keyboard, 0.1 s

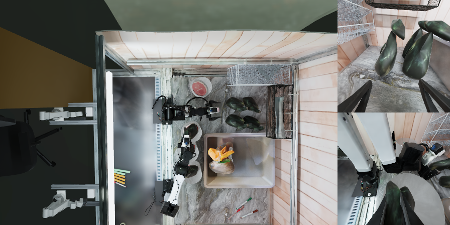R 89 1804 -203, 7 44 90, 100 1 -8, 23. L 328 1915 -42, 98 20 6, 7 -4 -100, 95. Camera 2020, -1 100 -3, 100 1 0

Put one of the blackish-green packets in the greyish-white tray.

R> a1 r14 x23
